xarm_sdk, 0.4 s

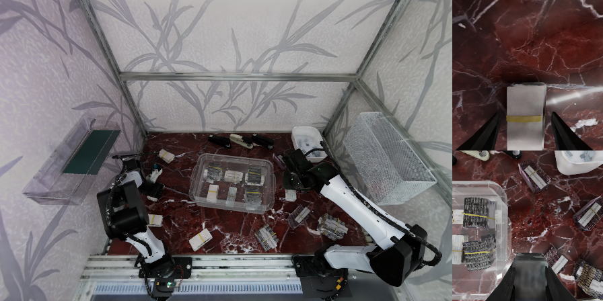R 278 -200 187, 46 -7 -88, -14 -99 0, 32. L 323 417 22, 28 -7 -96, -29 -96 -1, 69. Camera -120 76 883, 63 -1 -77, -1 -100 1
right.set_servo_cartesian([278.0, -200.0, 187.4, 180.0, -28.0, -7.9])
right.set_gripper_position(287)
left.set_servo_cartesian([323.5, 417.4, 22.5, -179.1, -16.9, -16.9])
left.set_gripper_position(624)

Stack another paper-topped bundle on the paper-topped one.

right.set_servo_cartesian([278.2, -199.9, 187.6, 180.1, -28.1, -8.0])
right.set_gripper_position(201)
left.set_servo_cartesian([322.9, 417.2, 17.8, -179.3, -16.8, -17.0])
left.set_gripper_position(633)
